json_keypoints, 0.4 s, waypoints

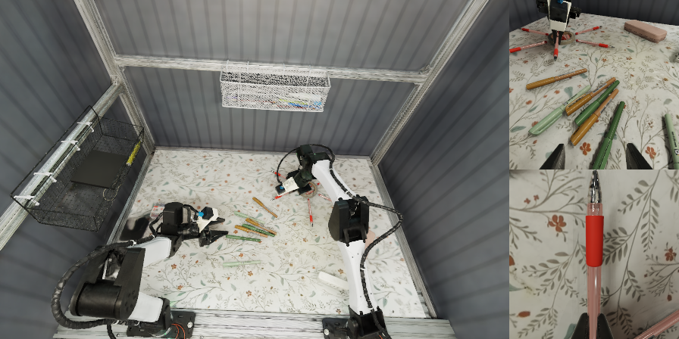R 500 -127 40, 8 30 -95, 85 48 22, 8. L 291 141 97, 32 -90 -30, -94 -34 4, 50. Camera -69 31 871, 63 0 -77, 4 -100 2
{"right": {"points": [490.9, -163.2, 153.8, 488.6, -133.4, 36.7, 511.9, -120.0, 42.9]}, "left": {"points": [253.4, 249.2, 132.3, 258.7, 129.1, 97.9, 324.3, 153.1, 95.4]}}

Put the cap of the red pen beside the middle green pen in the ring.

{"right": {"points": [490.3, -165.0, 132.1, 484.3, -133.9, 15.9, 501.3, -124.0, 19.4]}, "left": {"points": [216.9, 261.1, 126.1, 219.0, 139.5, 97.1, 286.0, 160.9, 97.2]}}
